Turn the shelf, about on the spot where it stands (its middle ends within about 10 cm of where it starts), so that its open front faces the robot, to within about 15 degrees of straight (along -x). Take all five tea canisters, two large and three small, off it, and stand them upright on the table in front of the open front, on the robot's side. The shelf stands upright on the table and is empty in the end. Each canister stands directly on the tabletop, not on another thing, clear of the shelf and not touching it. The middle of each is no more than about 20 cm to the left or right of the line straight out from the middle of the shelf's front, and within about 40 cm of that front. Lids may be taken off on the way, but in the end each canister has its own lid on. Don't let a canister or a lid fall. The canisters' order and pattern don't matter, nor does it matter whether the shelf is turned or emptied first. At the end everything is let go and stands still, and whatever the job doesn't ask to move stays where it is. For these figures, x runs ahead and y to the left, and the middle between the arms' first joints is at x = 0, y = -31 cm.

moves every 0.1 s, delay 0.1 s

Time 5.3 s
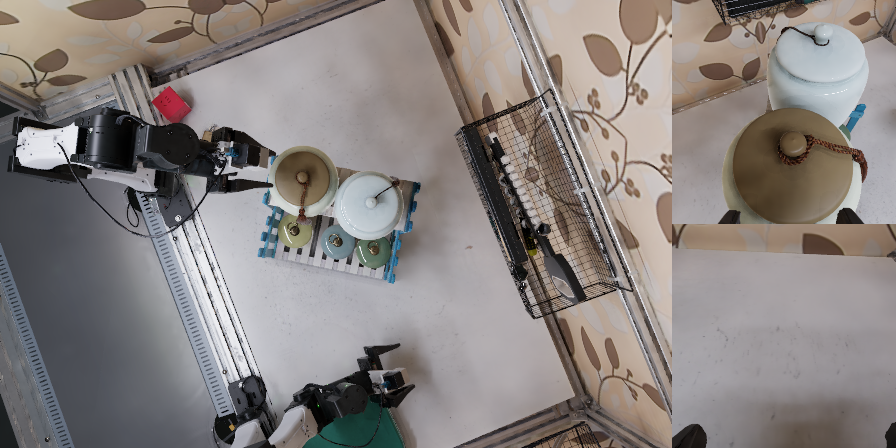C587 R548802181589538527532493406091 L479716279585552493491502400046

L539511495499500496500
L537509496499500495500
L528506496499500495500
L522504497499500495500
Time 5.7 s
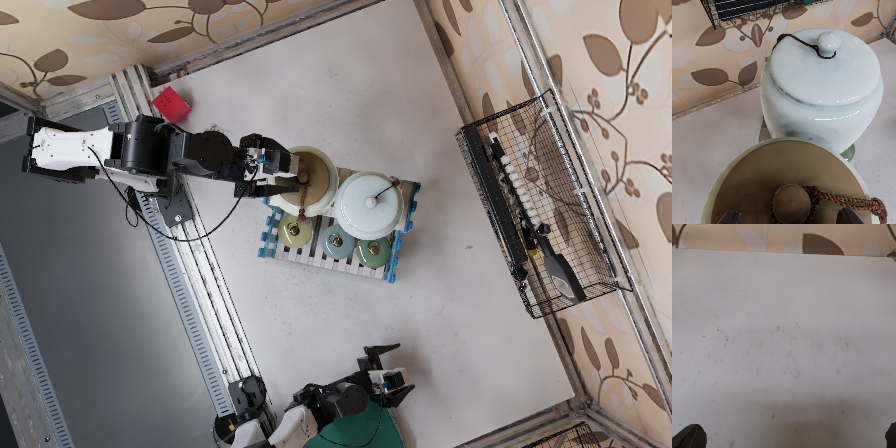C587 R548802181589538527532493406091 L490721277585552493490502400046

L514501498499500496500
L509499499499500497500
L506500500499500498460
L505501500499500499460
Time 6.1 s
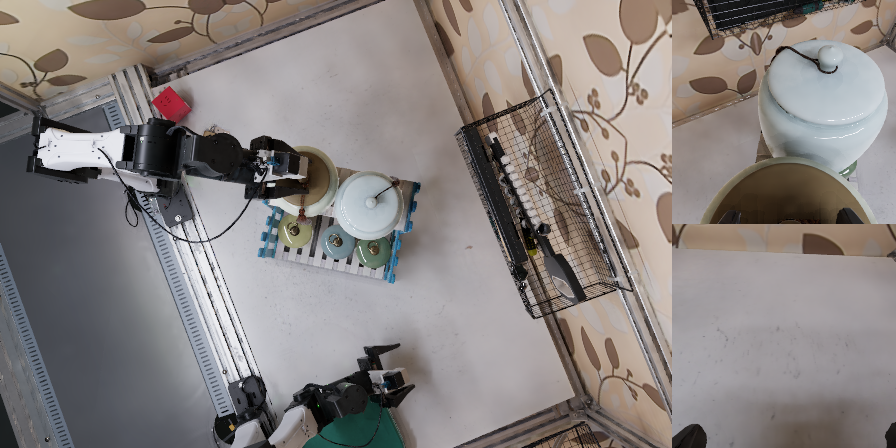C587 R548802181589538527532493406091 L493721277587549492490502400025

L505501500499500499475
L504501500499500499482
L504501499499500499482
L504501499500500499482
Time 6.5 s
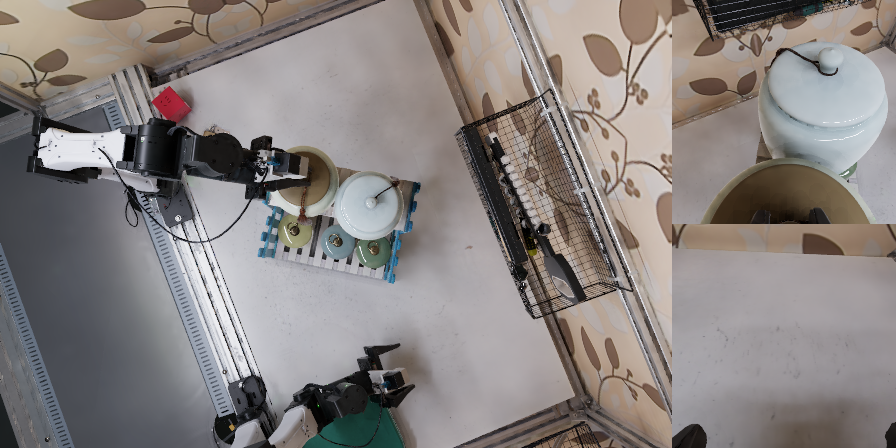C587 R548802181589538527532493406091 L493721277587549492490502400018

L499494500
L496487501
L491479501
L487470501
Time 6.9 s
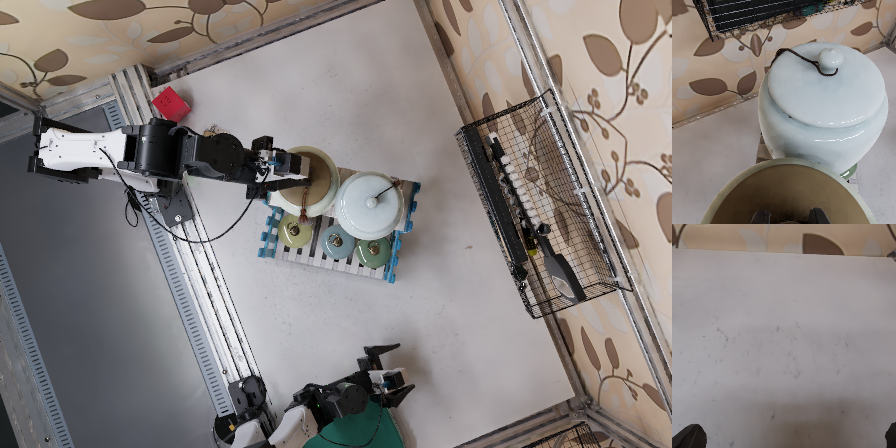C587 R548802181589538527532493406091 L494721277586551492490502400018

L483463502
L480458502499500495490
L483459502499500492490
L485464501499500492490
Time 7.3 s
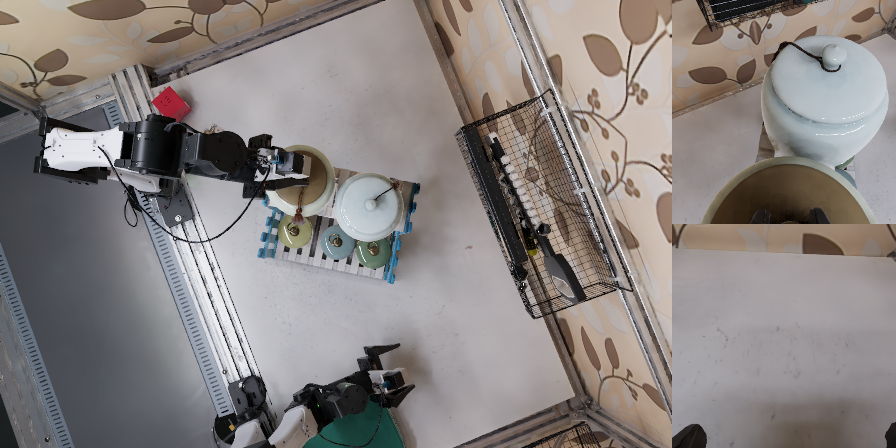C587 R548802181589538527532493406091 L492719277583555493490501400018

L487470501499500492490
L489473501499500492490
L490473501499500492490
L490475501499500492490
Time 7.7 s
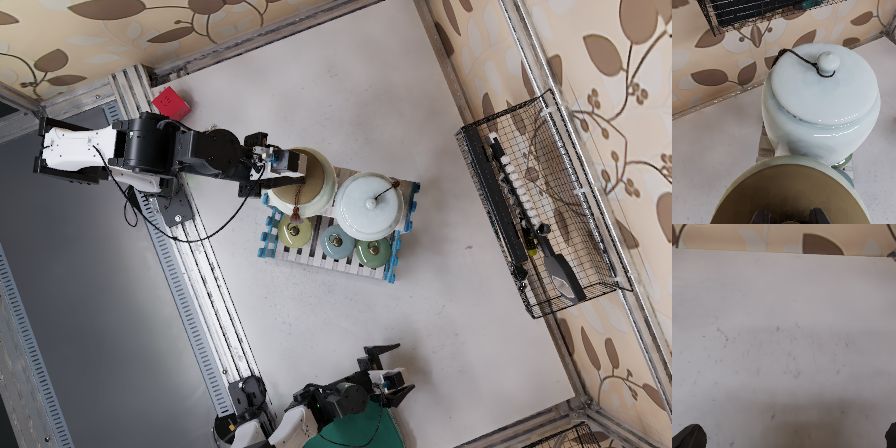C587 R548802181589538527532493406091 L491716277584554492490501400018

L491481501500500494490
L494489501500500496490
L499497500
L503502500
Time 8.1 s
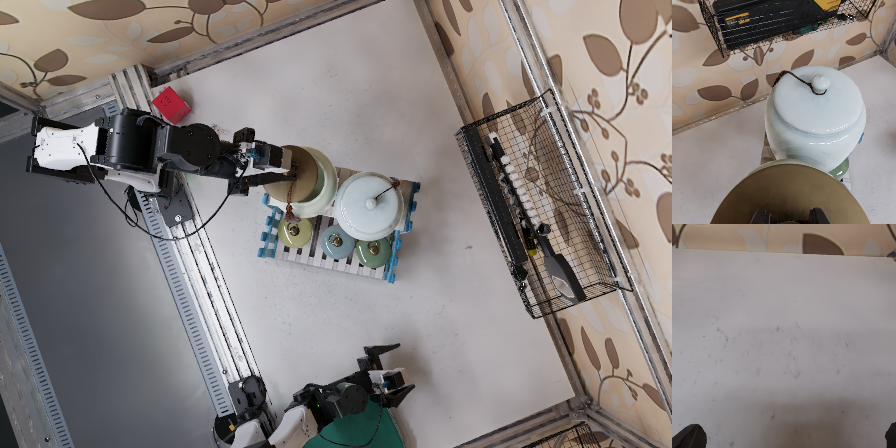C587 R548802181589538527532493406091 L488710277587548492490501400018

L503504500
L503504500
L503504499
L503504499
L503504500
L503504500
L502504500
L501503500
